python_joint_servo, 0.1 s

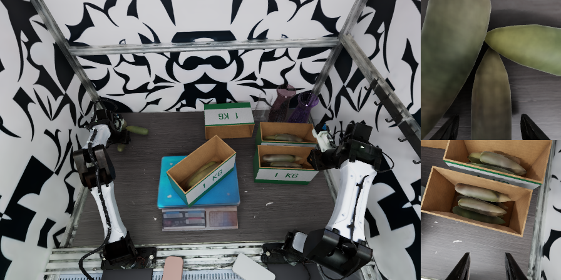R joints -28 73 84 -77 -18 -34, 267 -385 271, 48 8 -87, 17 -99 0, 36. L joints 16 142 119 -44 6 17, 547 439 22, 37 -1 -93, -3 -100 0, 64. Camera -117 -9 959, 57 -1 -82, -3 -100 -1
right.servo_j([-0.491, 1.278, 1.461, -1.342, -0.315, -0.589])
right.gripper.move(0.036)
left.servo_j([0.281, 2.479, 2.070, -0.775, 0.109, 0.297])
left.gripper.move(0.064)

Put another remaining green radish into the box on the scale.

left.servo_j([0.281, 2.483, 2.072, -0.775, 0.104, 0.298])
left.gripper.move(0.065)
